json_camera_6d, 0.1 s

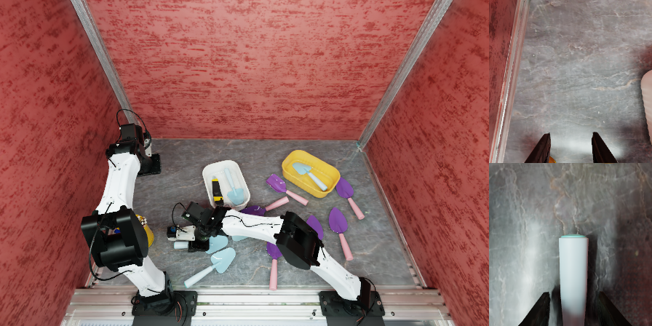R -198 302 866, -53 59 61, -10 -76 64, 40. L -343 25 863, -9 22 97, 98 -13 12, 36. Camera 887, 2 -63 -78
{"right": {"position": [-0.198, 0.302, 0.866], "rotation": [-0.842, -0.274, -0.465, -0.104, -0.763, 0.638], "gripper": 0.040}, "left": {"position": [-0.343, 0.025, 0.863], "rotation": [-0.149, -0.967, 0.206, 0.984, -0.126, 0.123], "gripper": 0.036}}

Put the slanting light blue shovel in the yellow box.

{"right": {"position": [-0.202, 0.304, 0.868], "rotation": [-0.843, -0.282, -0.459, -0.091, -0.765, 0.637], "gripper": 0.039}, "left": {"position": [-0.343, 0.024, 0.864], "rotation": [-0.151, -0.967, 0.206, 0.984, -0.127, 0.125], "gripper": 0.037}}
